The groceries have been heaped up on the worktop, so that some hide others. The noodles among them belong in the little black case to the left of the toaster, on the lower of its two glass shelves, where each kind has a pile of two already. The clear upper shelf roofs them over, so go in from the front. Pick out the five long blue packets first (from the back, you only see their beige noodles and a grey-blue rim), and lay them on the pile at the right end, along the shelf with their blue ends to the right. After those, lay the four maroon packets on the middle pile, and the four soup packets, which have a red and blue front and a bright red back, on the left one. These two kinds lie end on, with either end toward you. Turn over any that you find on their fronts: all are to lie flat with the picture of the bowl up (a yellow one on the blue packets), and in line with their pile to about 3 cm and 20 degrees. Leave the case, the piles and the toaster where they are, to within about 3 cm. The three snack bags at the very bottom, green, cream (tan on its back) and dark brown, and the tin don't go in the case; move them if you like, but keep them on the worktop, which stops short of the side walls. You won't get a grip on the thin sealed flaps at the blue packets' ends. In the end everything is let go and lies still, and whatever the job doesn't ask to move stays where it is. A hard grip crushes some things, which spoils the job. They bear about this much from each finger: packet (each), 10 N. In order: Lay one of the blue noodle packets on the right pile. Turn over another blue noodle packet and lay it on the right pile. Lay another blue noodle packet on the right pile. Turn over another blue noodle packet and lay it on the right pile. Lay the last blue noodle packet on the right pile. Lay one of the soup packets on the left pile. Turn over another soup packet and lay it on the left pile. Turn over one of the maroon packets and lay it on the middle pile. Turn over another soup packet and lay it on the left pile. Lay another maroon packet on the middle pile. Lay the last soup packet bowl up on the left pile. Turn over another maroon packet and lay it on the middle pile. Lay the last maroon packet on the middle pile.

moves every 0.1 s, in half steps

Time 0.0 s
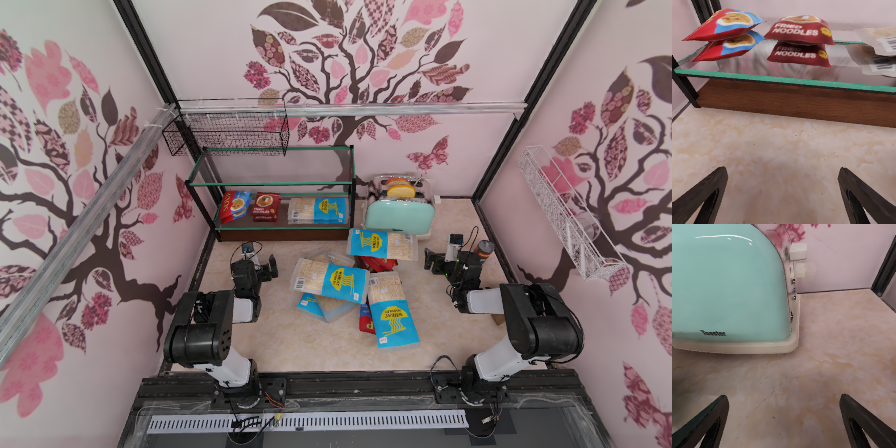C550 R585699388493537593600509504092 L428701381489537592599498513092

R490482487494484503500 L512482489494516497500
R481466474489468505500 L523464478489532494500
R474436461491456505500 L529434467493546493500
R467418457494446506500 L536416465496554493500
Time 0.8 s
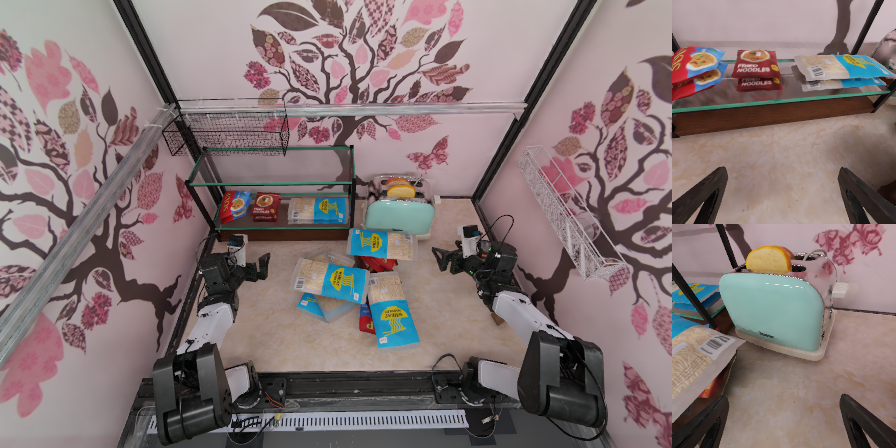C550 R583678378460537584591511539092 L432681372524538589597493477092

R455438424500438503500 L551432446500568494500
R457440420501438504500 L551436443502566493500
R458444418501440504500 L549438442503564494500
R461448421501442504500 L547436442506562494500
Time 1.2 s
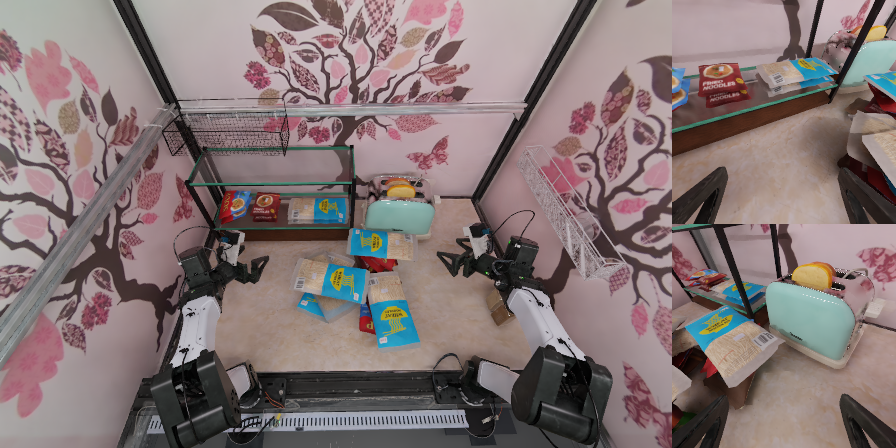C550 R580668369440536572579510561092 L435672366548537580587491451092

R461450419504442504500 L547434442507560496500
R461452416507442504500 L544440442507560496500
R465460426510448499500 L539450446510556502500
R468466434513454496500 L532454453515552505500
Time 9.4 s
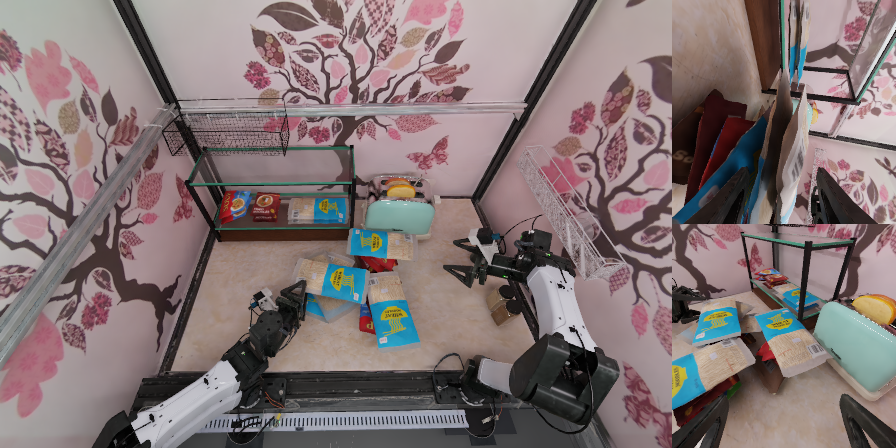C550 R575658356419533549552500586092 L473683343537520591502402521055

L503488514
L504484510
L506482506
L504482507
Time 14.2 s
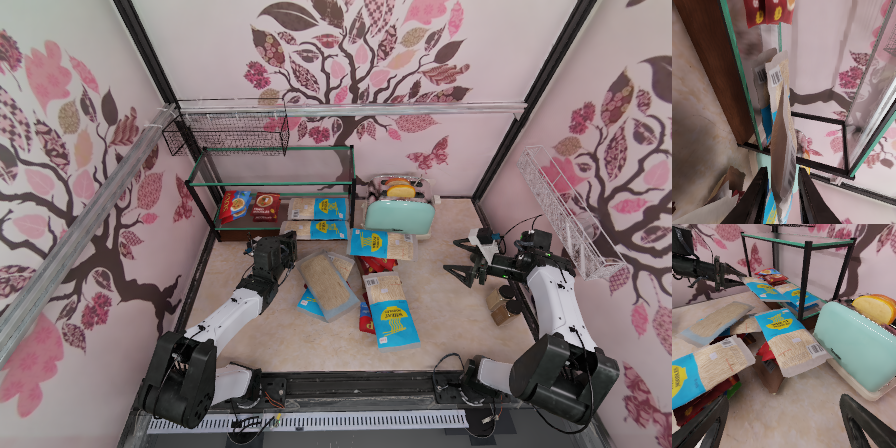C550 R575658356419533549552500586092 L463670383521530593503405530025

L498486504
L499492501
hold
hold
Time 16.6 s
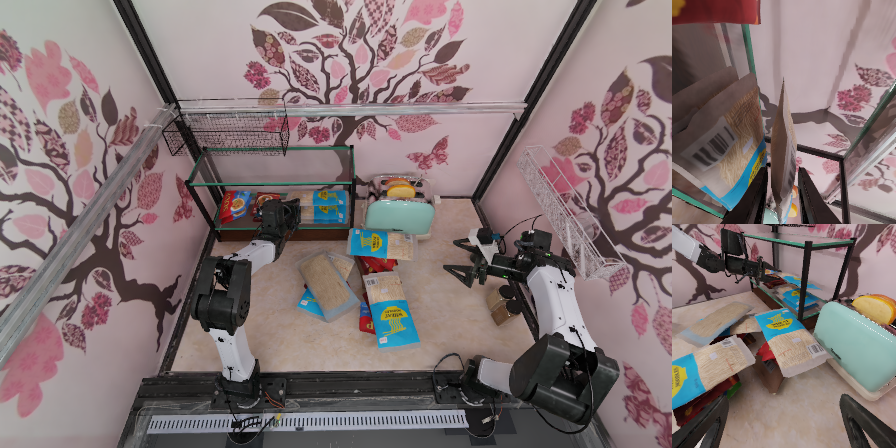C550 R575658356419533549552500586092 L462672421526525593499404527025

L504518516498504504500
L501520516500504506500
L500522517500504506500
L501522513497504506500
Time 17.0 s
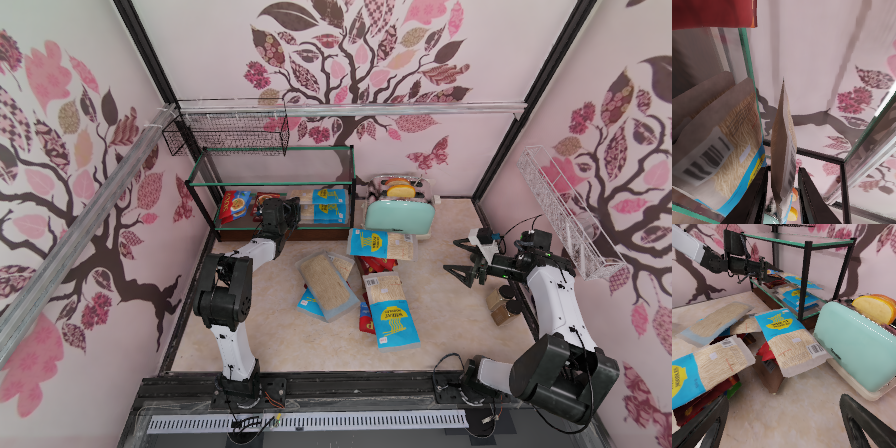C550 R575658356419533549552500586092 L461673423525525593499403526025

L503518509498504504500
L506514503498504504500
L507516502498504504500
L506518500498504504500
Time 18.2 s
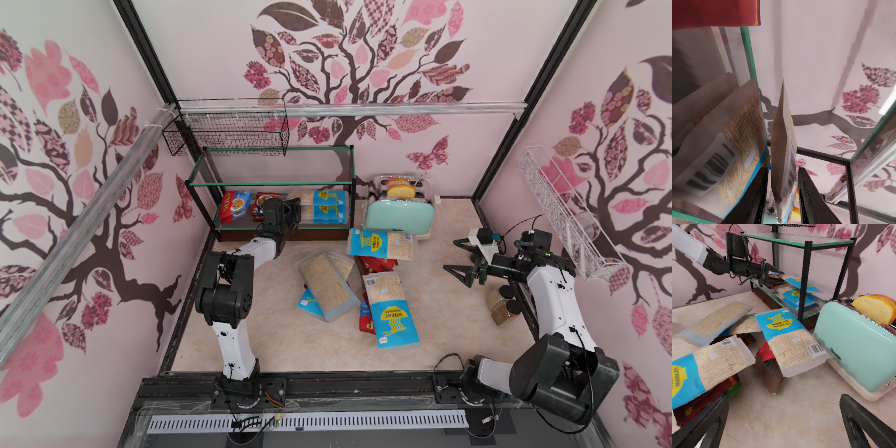C550 R575658356419533549552500586092 L462675424527525593501403526028

L500524500499500501516
L488518473500502500510
L477512444500504500500
L465504417500504500500
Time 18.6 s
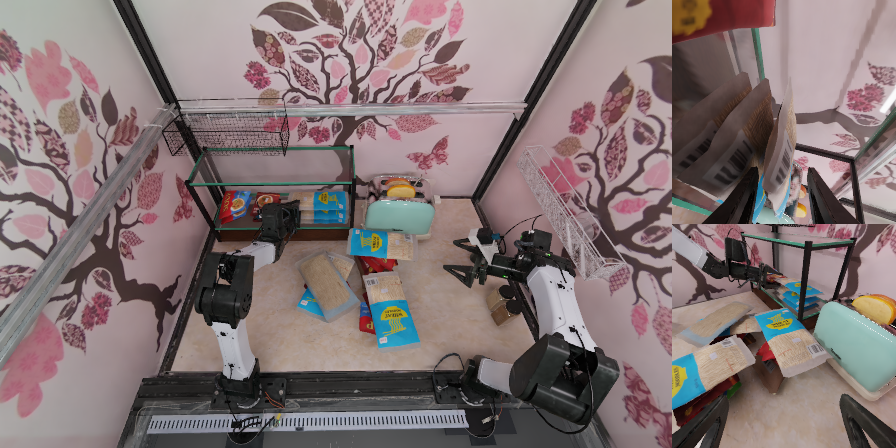C550 R575658356419533549552500586092 L461678420529526592501404527040

L470480434
L480470430504506502500
L490482423500510503500
L494508401491512503500
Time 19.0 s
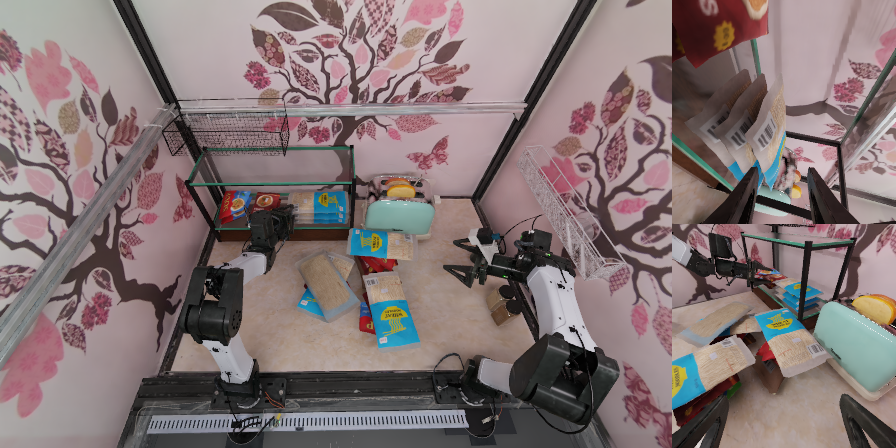C550 R575658356419533549552500586092 L457673410531522593501403523040

L495508397490512501500
L499506395490514501500
L501508400489514503500
L502512398489518503500
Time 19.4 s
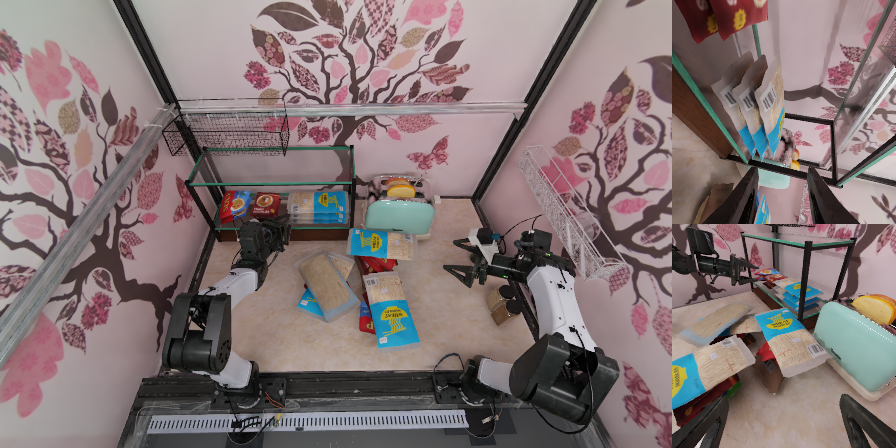C550 R575658356419533549552500586092 L457669396537520591503402521040

L504518394490520501500
L507524394489520500500
L511524393493528501500
L515520394500534500500
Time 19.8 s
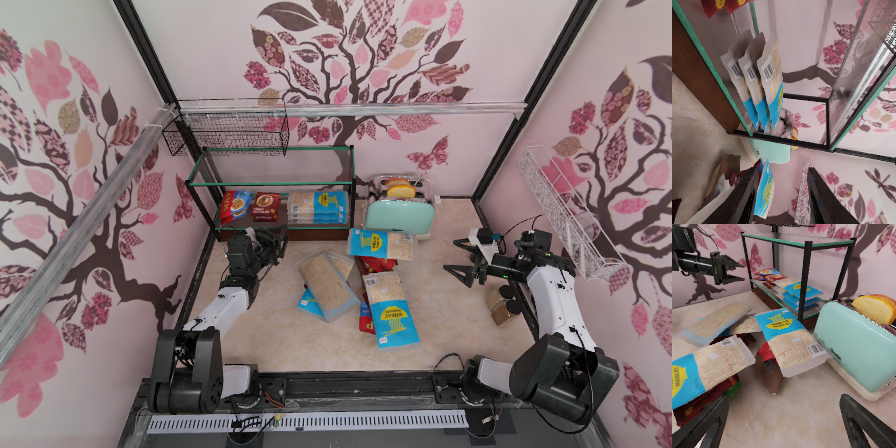C550 R575658356419533549552500586092 L457666382546518587505402517040

L515524406500534500500
L518536406501540499500
L521540403506548497500
L518550403509550497500
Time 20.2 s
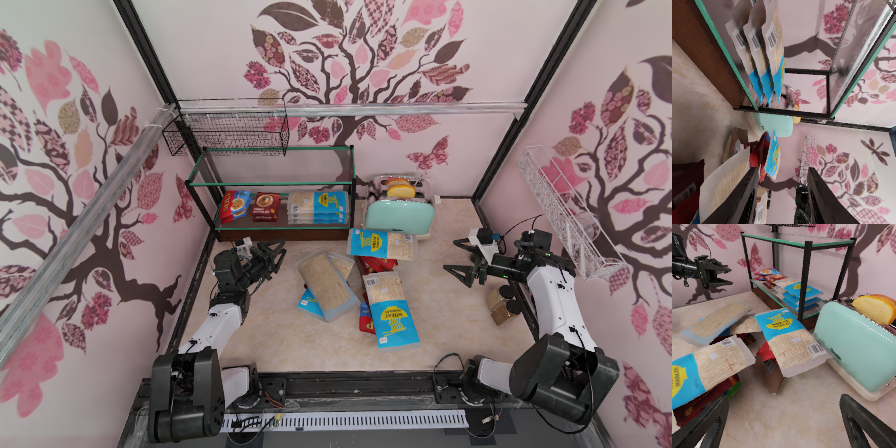C550 R575658356419533549552500586092 L456669369560514579506401513040

L520548409511552497500
L523530431511542497500
L520530440509536497500
L517534445506532497500
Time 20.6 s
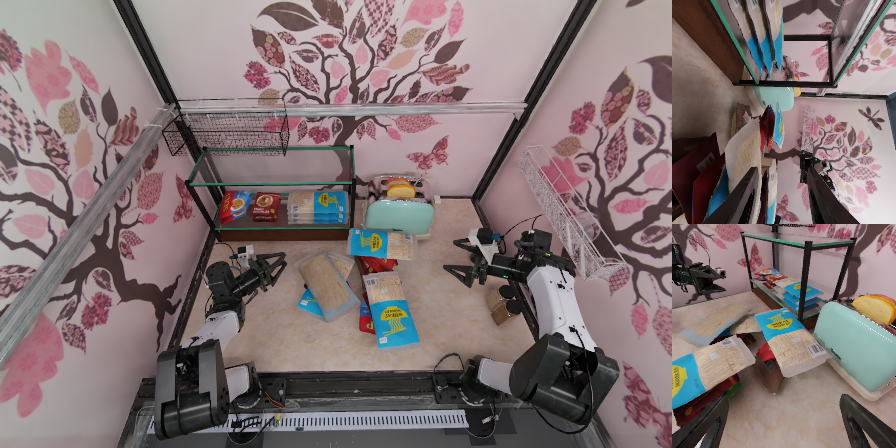C550 R575658356419533549552500586092 L458672361574508567506400504040

L511540448504528496500
L511540454502524496500
L511532459499520496500
L508526465499516496500
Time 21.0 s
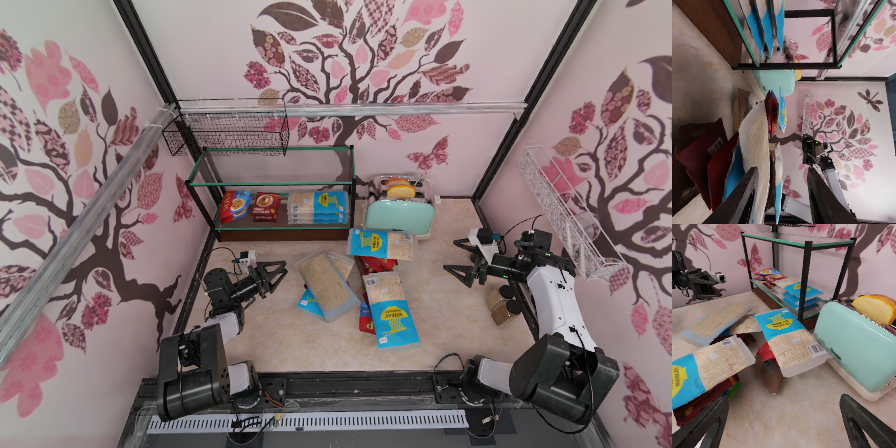C550 R575658356419533549552500586092 L458676356581504559505400500040

L505528470496514496500
L503534472493512496500
L503534472492510494500
L503532472493508496500
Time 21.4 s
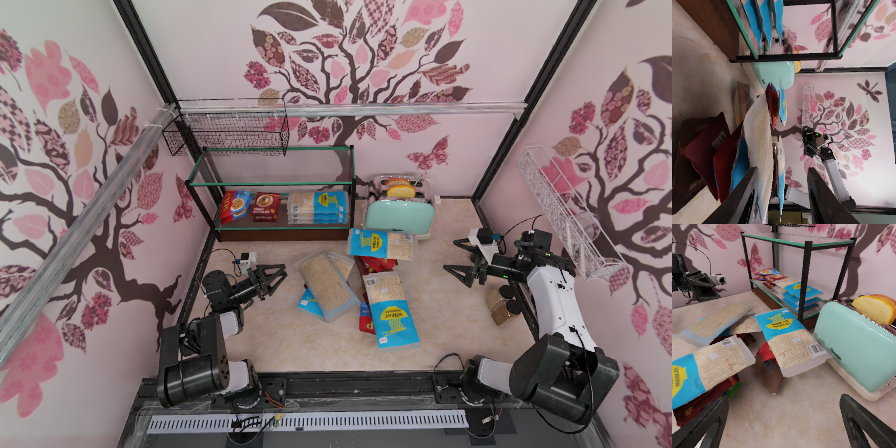C550 R575658356419533549552500586092 L458678355584503555505400498040

L505528476490506496500
L505520479490504496500
L505518482490502496500
L505520485490502496500
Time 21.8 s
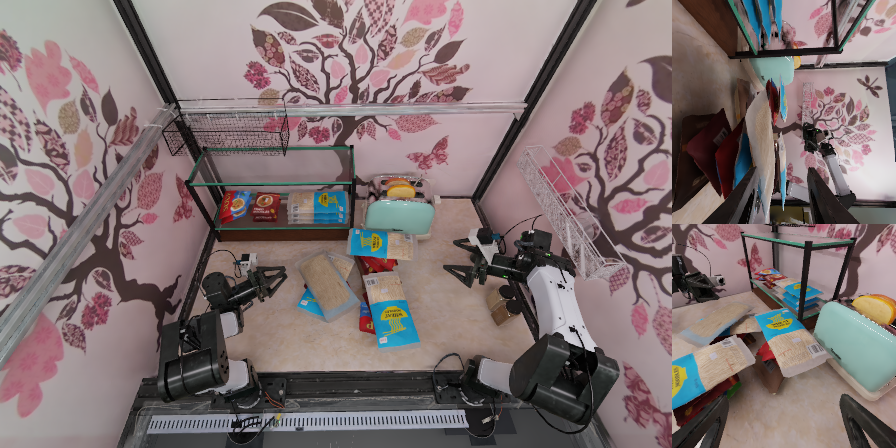C550 R575658356419533549552500586092 L458678353585502553505400496040

L503520486487500495500
L503522486486500494500
L503518489487500495500
L502512493490500496500
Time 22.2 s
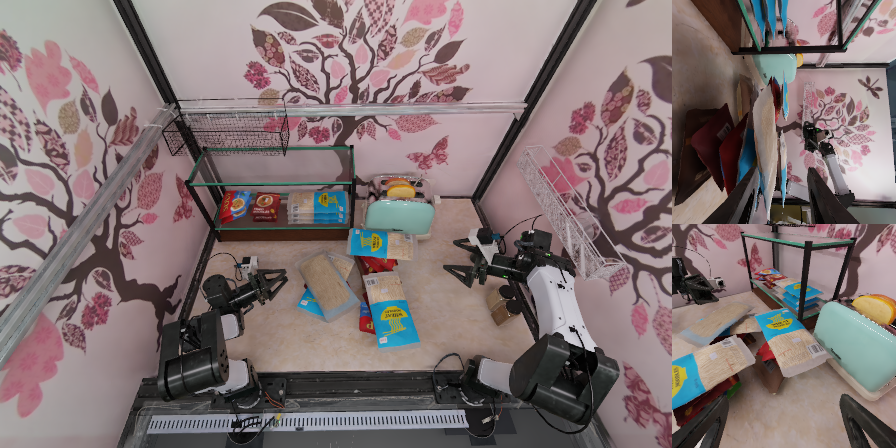C550 R575658356419533549552500586092 L458680352585503553504400499040

L500506497493500498500
L500504497
hold
hold
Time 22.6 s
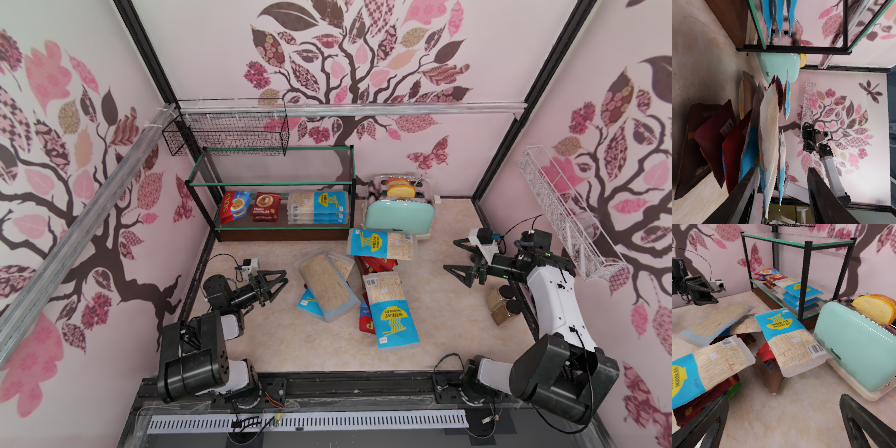C550 R575658356419533549552500586092 L458681352585504553502400504040

hold
L500496500
L501496501
hold
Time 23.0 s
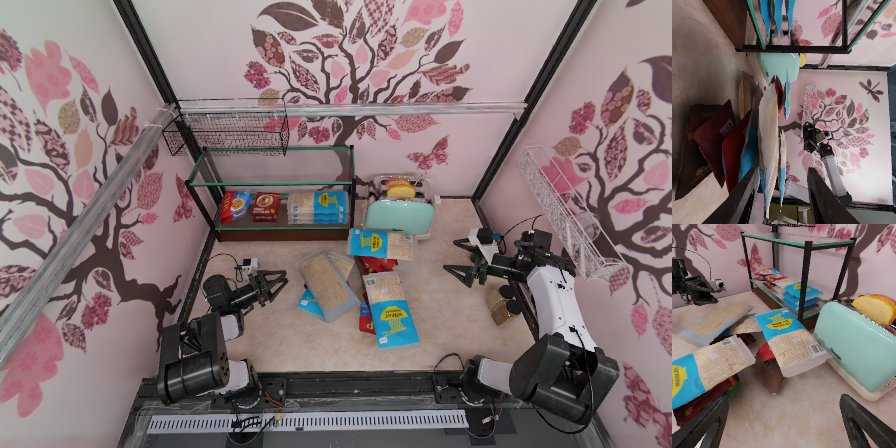C550 R575658356419533549552500586092 L458681352585504553503400503040

hold
hold
L501504504504498502514
L503508509506498503514
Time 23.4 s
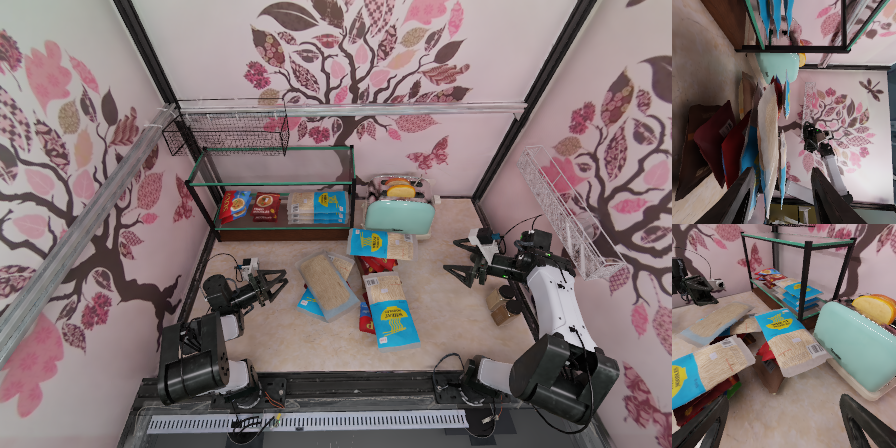C550 R575658356419533549552500586092 L458681352585504553503400501050

L504516510506498503508
L504522510
L508524509
L511520509504498502500
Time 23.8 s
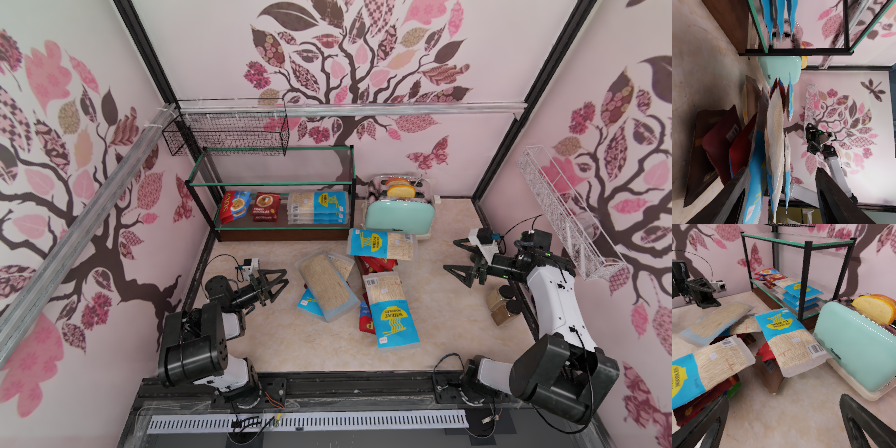C550 R575658356419533549552500586092 L459684353584504554504400500054

L511518512506498500500
L512514516506498500500
L522508526504494499500
L533500535503492497500
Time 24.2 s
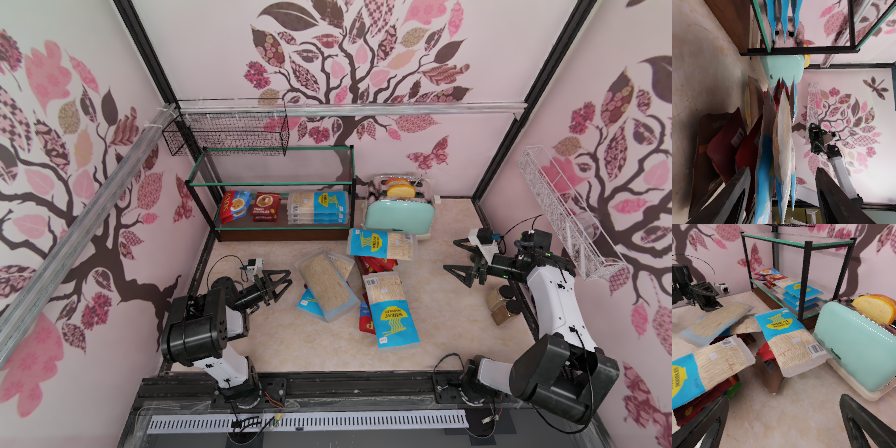C550 R575658356419533549552500586092 L462687355585503553504400499054

L525498529501492499500
L523496530500492497500
L521494530500494497500
L528496529
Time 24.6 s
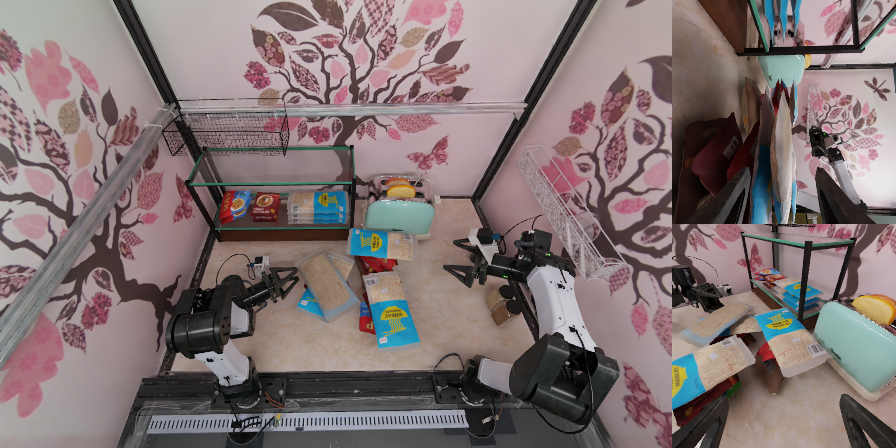C550 R575658356419533549552500586092 L466687357585503553504400499054

L524498525
L519500520497496497500
L517500517497498497500
L518500516
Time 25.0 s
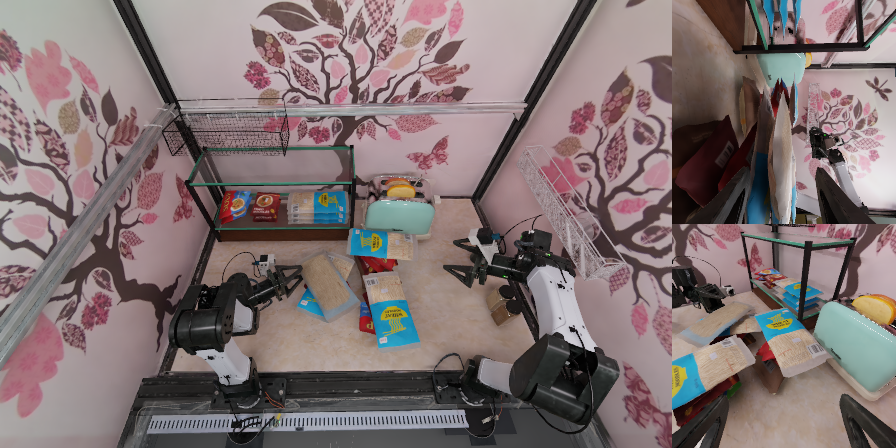C550 R575658356419533549552500586092 L470687359585503553504400499054

L518500516494500497500
L519500515
L515502513
L508504511494498497500
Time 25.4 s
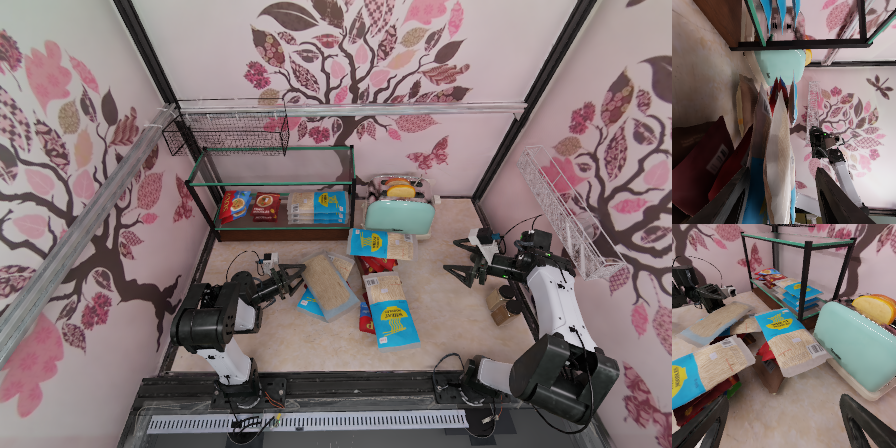C550 R575658356419533549552500586092 L472686359585503552504400499054

L504506510494498497500
L501506510
L501504510
L501502510
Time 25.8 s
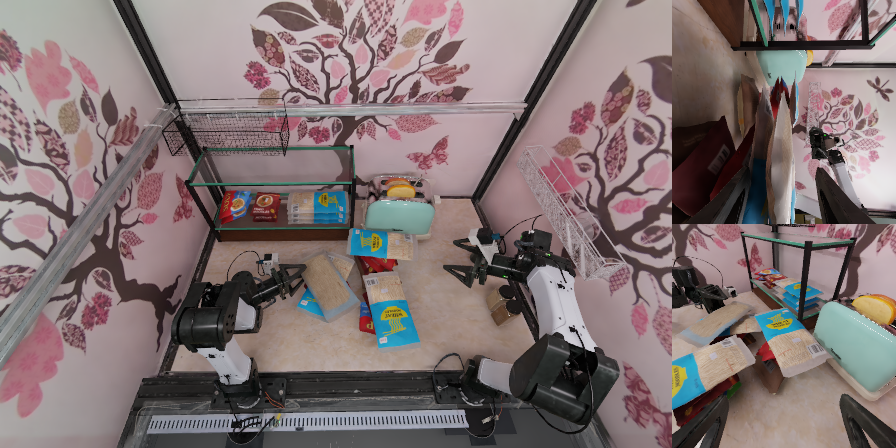C550 R575658356419533549552500586092 L472687360585503552503400501054

L503500509
L503500506
hold
hold
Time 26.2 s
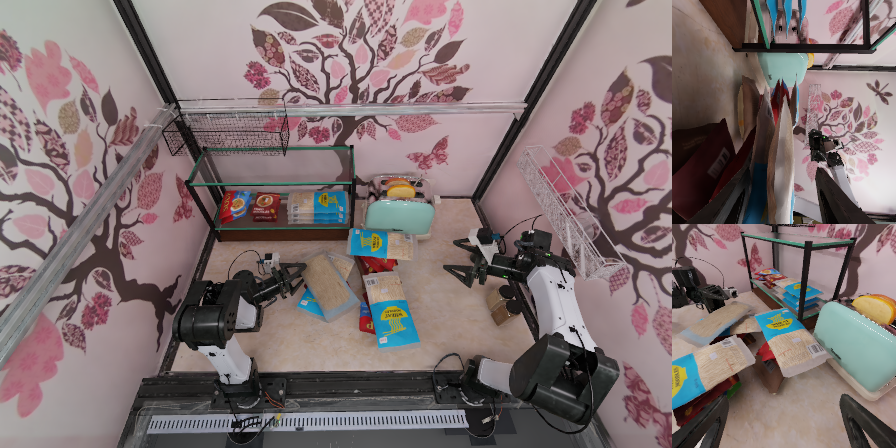C550 R575658356419533549552500586092 L472687361585503553503400502054

hold
hold
hold
hold
hold
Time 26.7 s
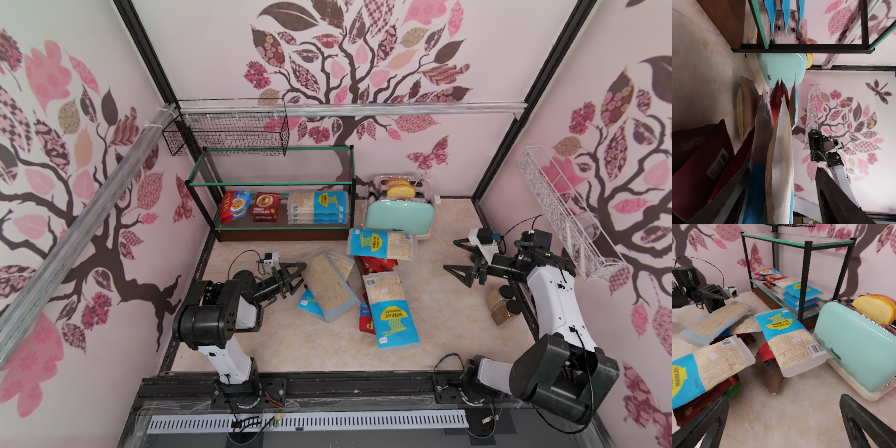C550 R575658356419533549552500586092 L472687361585503553503400501054

R492498500506500500474 L500500500500500500468
R483494500510498502474 L500500500499500501468
R477492500507498504487 L500498500499500501483
R475488499507496507500
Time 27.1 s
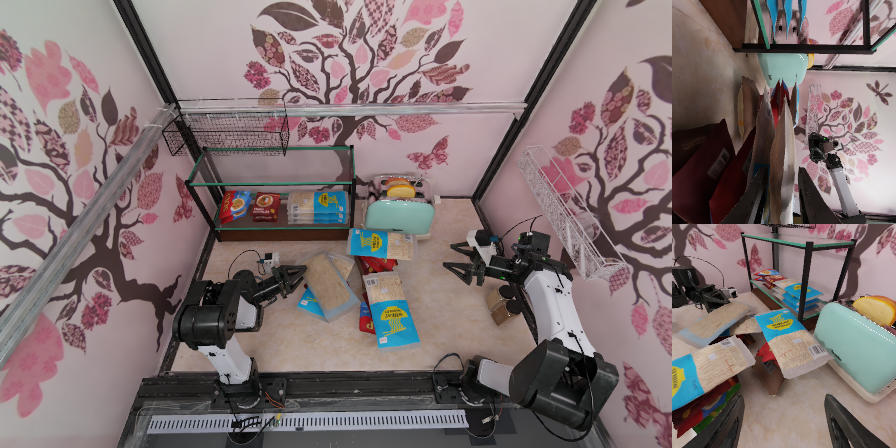C550 R573659356419532550552499585067 L472687361585503553502400503025

R475486499504496510500 L499496499
R473488498503496511500 L499492499
R469484499504496513500 L506464492490506498500
R465478501507498513500 L514438486479510498500
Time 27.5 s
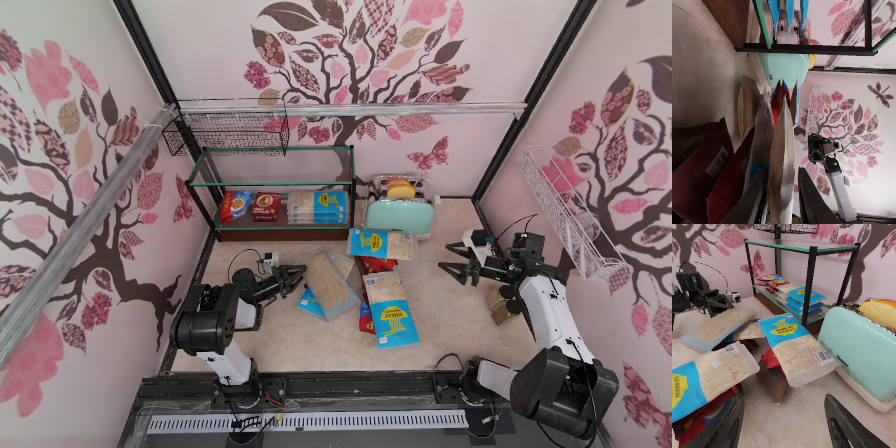C550 R570659355417528549551501586067 L472685361585505553503400504025

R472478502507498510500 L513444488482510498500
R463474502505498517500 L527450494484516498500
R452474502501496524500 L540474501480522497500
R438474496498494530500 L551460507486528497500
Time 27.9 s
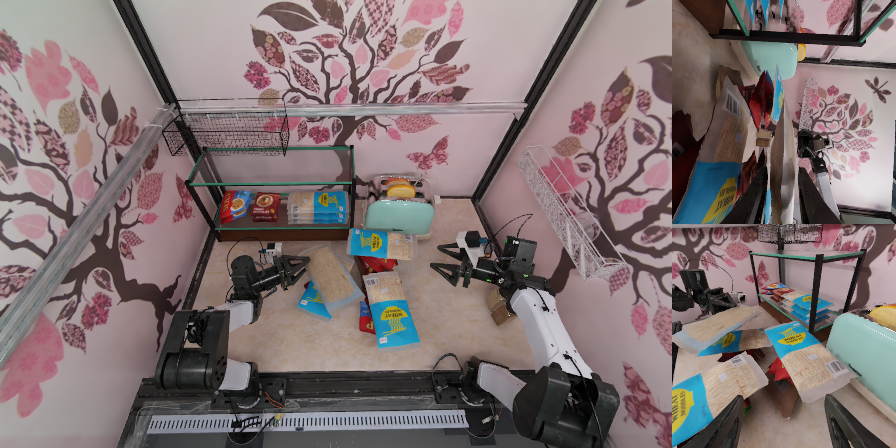C550 R563659354415522547550507587067 L477674361589506546503400507025

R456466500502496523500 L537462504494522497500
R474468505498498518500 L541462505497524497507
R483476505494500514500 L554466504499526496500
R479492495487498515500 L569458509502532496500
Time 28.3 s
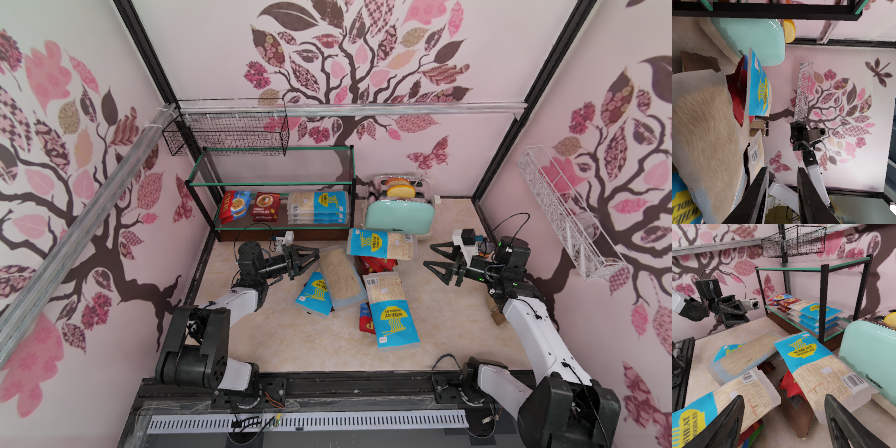C550 R559657355413516546548513587067 L483667363593504537503400504023

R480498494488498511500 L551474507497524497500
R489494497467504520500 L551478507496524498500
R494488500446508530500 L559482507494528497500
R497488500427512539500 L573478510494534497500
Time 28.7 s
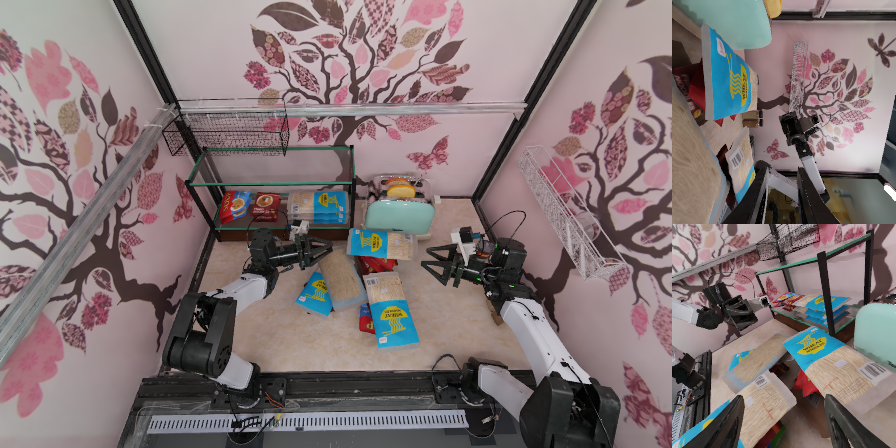C550 R557658354411516544546538580067 L495660365598501522501400500023

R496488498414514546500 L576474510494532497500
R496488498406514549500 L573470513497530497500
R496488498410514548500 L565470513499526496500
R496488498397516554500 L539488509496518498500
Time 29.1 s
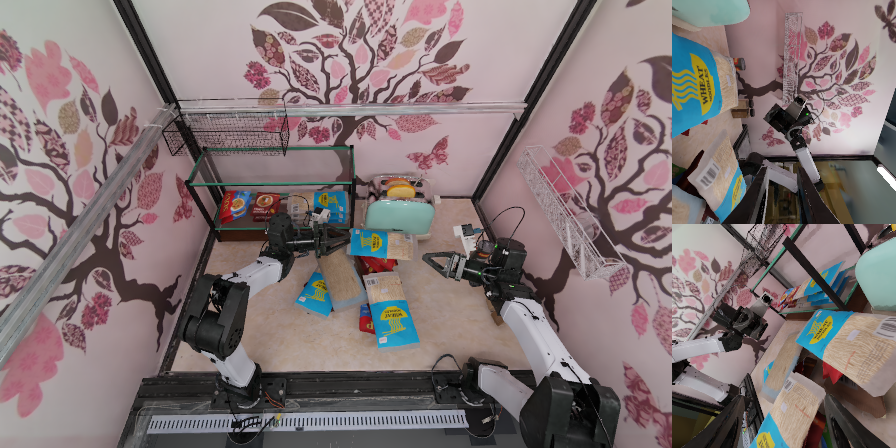C550 R558658354411515544538579549067 L507653367600499507499400497023

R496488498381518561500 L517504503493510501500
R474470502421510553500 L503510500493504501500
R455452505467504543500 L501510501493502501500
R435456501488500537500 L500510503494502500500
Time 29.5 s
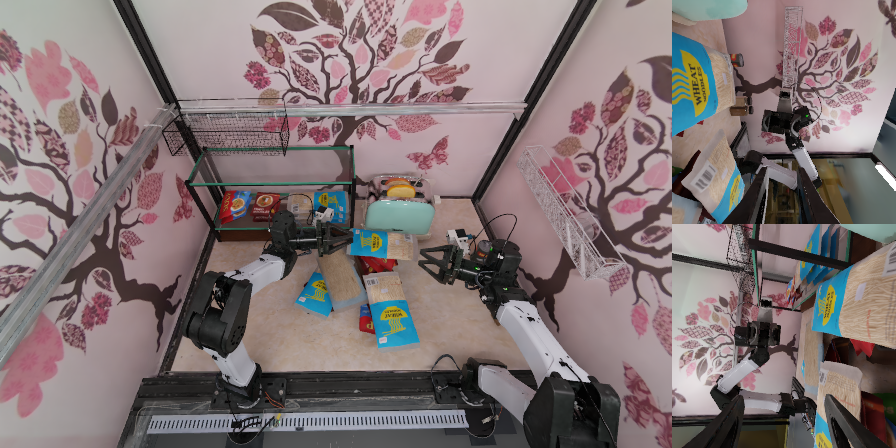C550 R554658354410513541518598511067 L508653367600499505499400497023

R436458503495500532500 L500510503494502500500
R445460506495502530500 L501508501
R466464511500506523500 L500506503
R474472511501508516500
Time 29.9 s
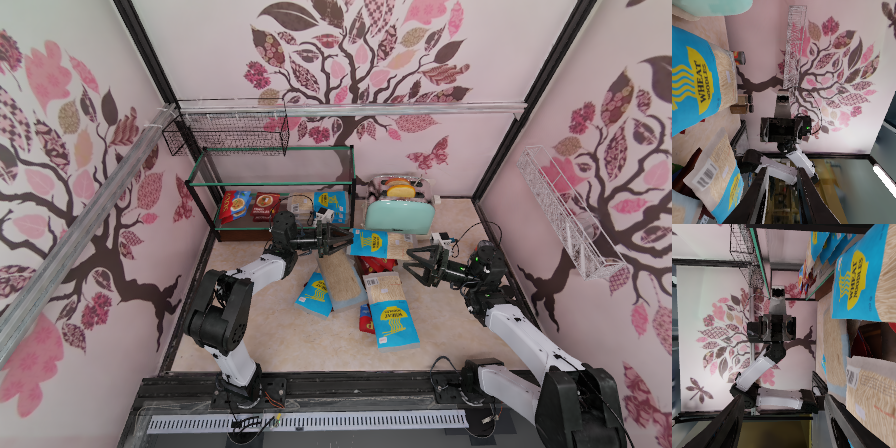C550 R544657352407504536504600501067 L508655368600499504499400501023

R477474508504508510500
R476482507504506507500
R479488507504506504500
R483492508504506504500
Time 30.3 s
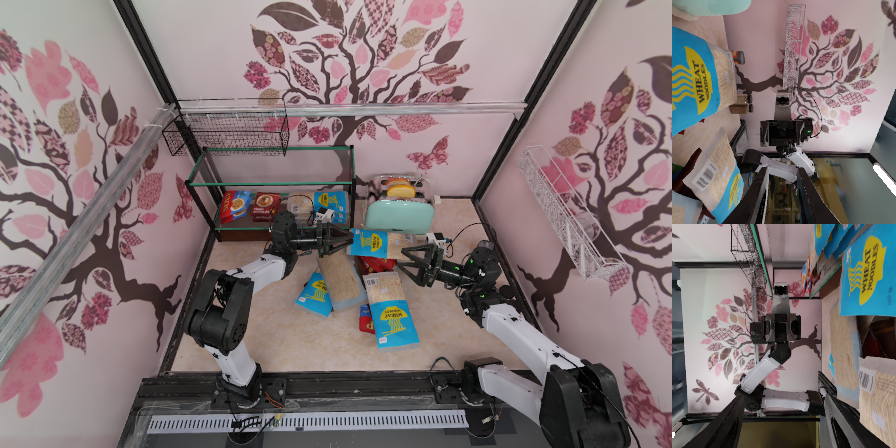C550 R540656352407502536502600498067 L508654367600499504499400500023

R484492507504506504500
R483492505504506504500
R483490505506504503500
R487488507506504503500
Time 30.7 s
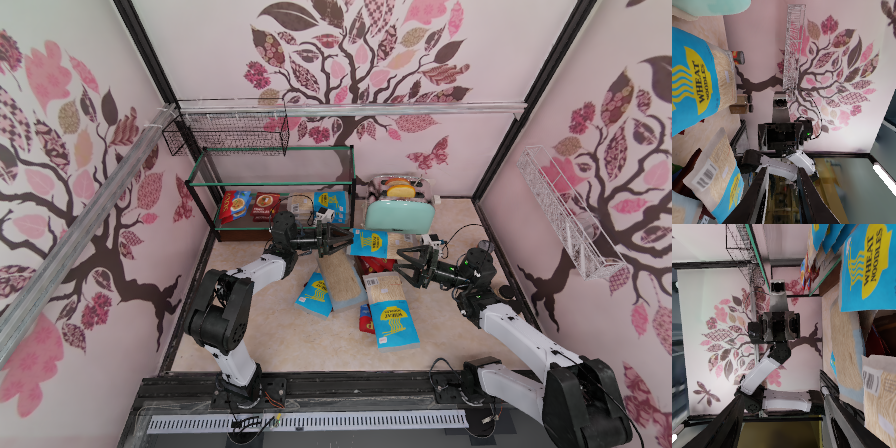C550 R537657352406503535501600496067 L508654367600499504499400500023

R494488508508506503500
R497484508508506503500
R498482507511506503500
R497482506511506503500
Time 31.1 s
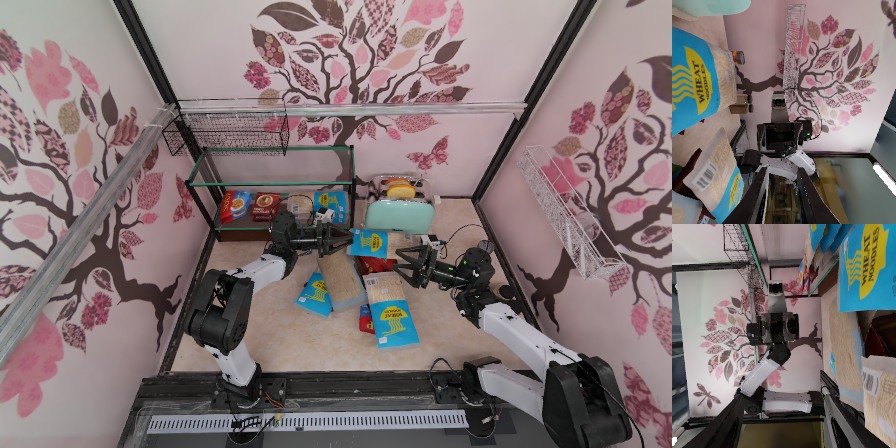C550 R537657352407503536501600495067 L508654367600499504499400500023

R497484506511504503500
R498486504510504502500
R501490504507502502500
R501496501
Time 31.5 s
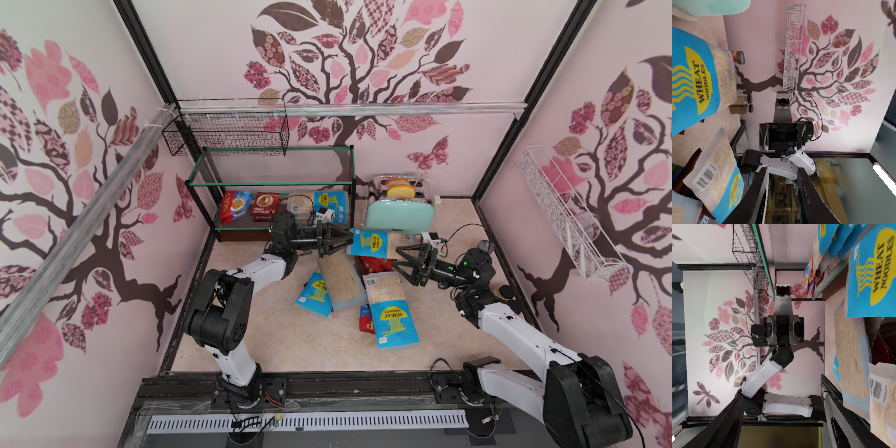C550 R536655353407500537500600499067 L508654367600499504499400500023

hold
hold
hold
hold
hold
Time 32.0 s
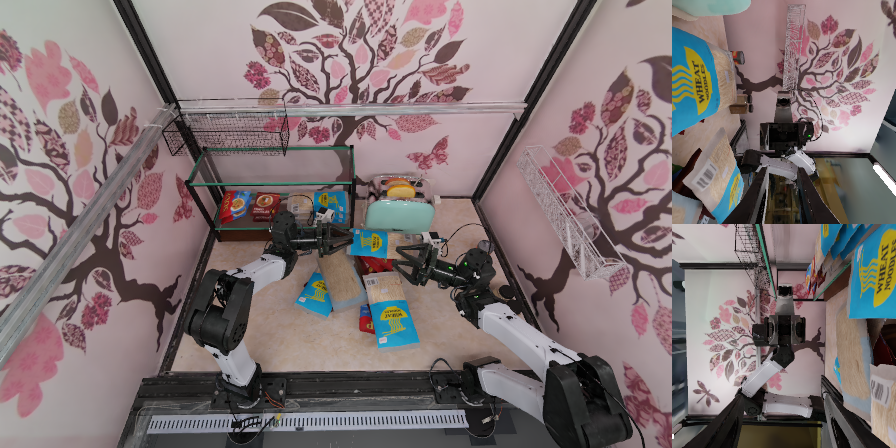C550 R536655353407500537500600500067 L508654367600499504499400500023

L499496496503484500532
L496494490504468499532
L493500476504454499517
L494500464504446499500
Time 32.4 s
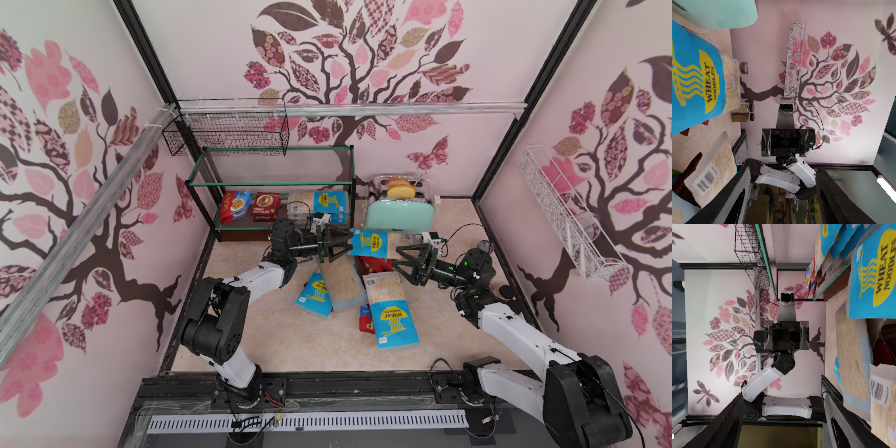C550 R536655353407500537500600500067 L508656365599499517499400501054

L494504462503442500500
L489512466500438500500
L484520469497436503500
L478526471497434503500
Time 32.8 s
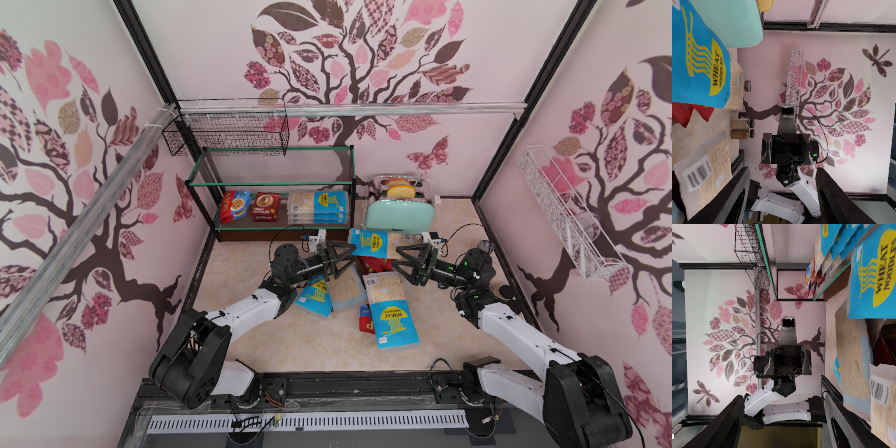C550 R536655353407500537500600500067 L509657355592499540499400500054

L474526473497432503500
L471530472496430504500
L465526472496428501500
L460524475497426500500
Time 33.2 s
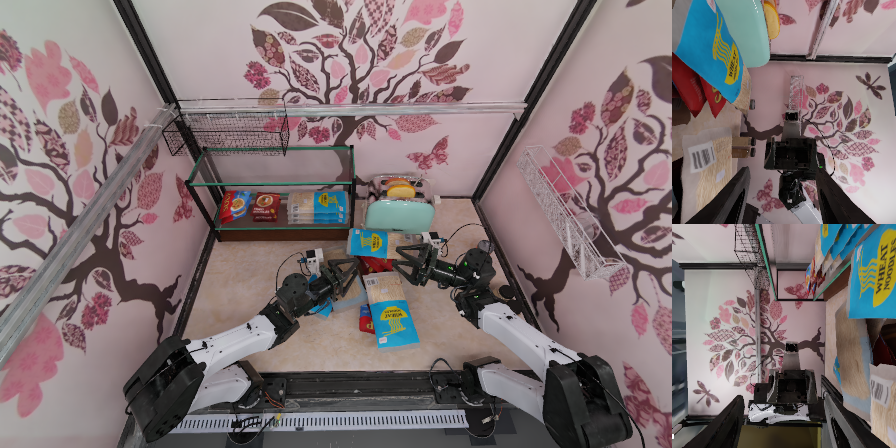C550 R536655353407500537500600500067 L511659346579500562500400500054

L455530476497424500500
L454538478494424500500
L452536476493422498500
L451530475494422494500
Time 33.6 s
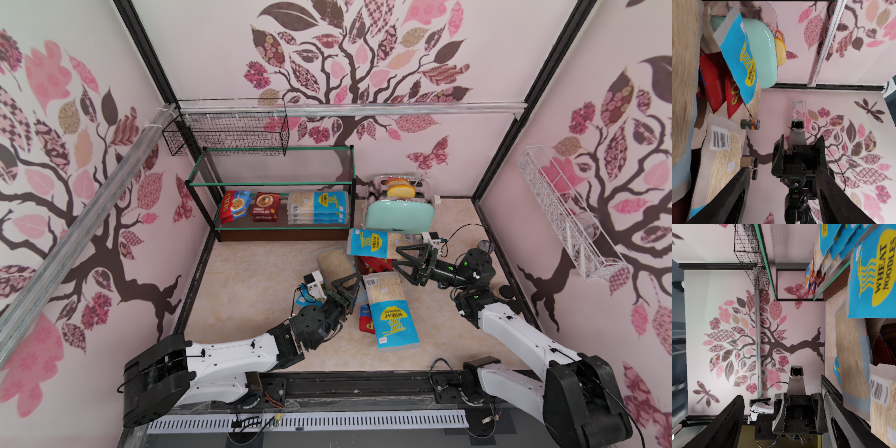C550 R536655353407500537500600500067 L511663338559502581501400502054

L452536473496424496500
L452538473496428496500
L454520489499442493500
L459512492500450492500
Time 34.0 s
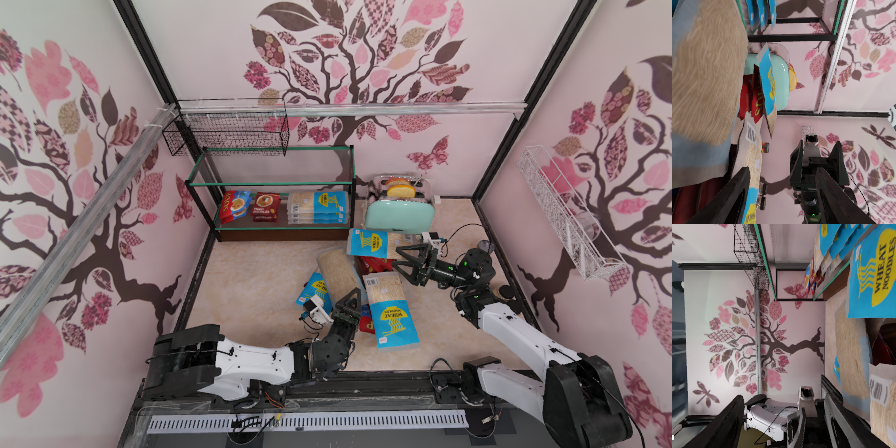C550 R536655353407500537500600500067 L510670332536504593503400504054

L466512491500456494500
L476520484500462497500
L482520484500470500500
L479520490499474501500
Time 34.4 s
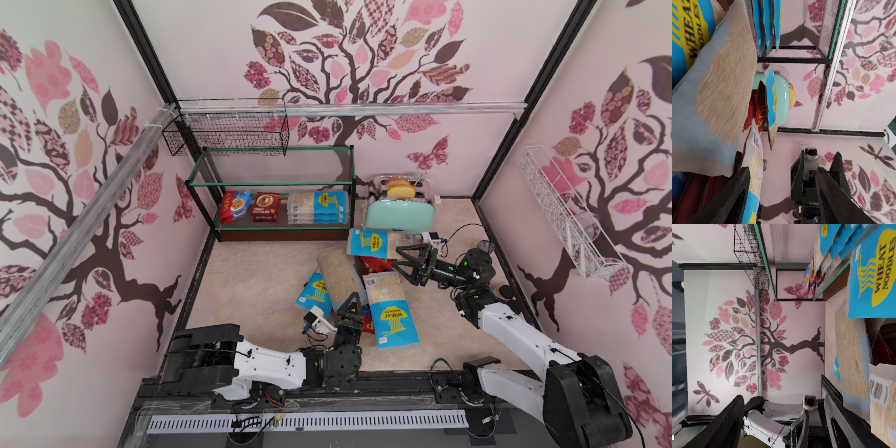C550 R536655353407500537500600500067 L509672330522504598500400504054

L483518491499478501500
L487518490499482501500
L489524488498484504500
L489524488498484504500
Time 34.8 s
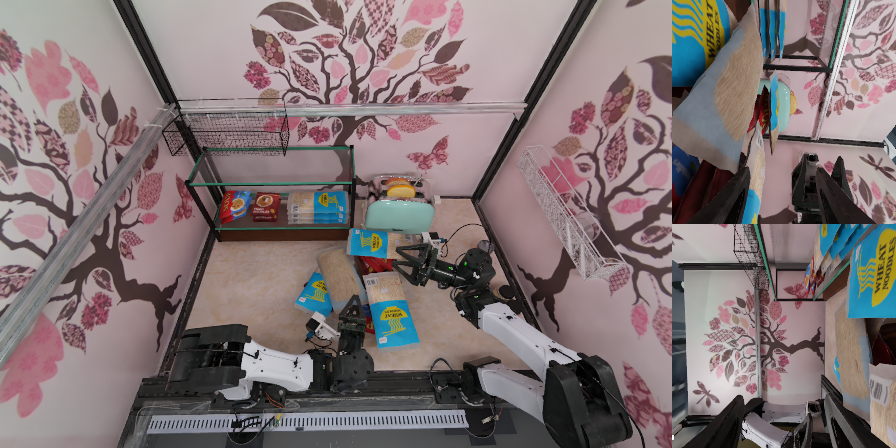C550 R536655353407500537500600500067 L510674328515504599497400505054

L489524488498486504500
L486520491500488506500
L482518495501490507500
L482510498501492507500
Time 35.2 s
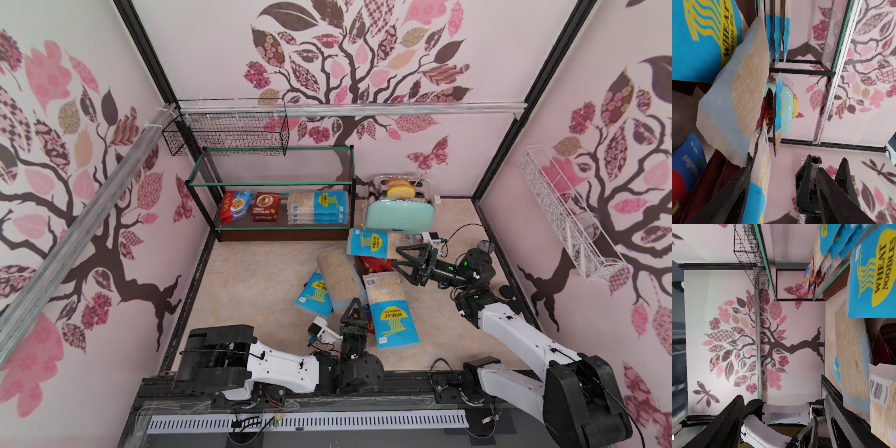C550 R536655353407500537500600500067 L510676327512505599497400506054

L484506498500494506500
L486504497500494506500
L486504497500494506500
L489502497500496506500
